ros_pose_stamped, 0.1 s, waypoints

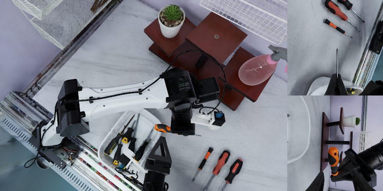R 210 -30 170, 91 38 -16, 16 4 99, 47. L 286 -79 153, -22 -46 -86, -84 -36 41, 3. Camera 148 -5 759, 26 17 -95, 57 -82 0
right_pose: {position: {x: 0.2104, y: -0.0298, z: 0.1699}, orientation: {x: 0.431, y: 0.629, z: 0.542, w: 0.354}}
right_gripper: {position: 0.0468}
left_pose: {position: {x: 0.2855, y: -0.0787, z: 0.1531}, orientation: {x: 0.825, y: -0.500, z: 0.025, w: 0.263}}
left_gripper: {position: 0.0025}

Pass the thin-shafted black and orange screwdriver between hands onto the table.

right_pose: {position: {x: 0.2095, y: -0.0295, z: 0.1690}, orientation: {x: 0.430, y: 0.629, z: 0.542, w: 0.355}}
right_gripper: {position: 0.0474}
left_pose: {position: {x: 0.2864, y: -0.0784, z: 0.1596}, orientation: {x: 0.822, y: -0.502, z: 0.035, w: 0.265}}
left_gripper: {position: 0.0000}
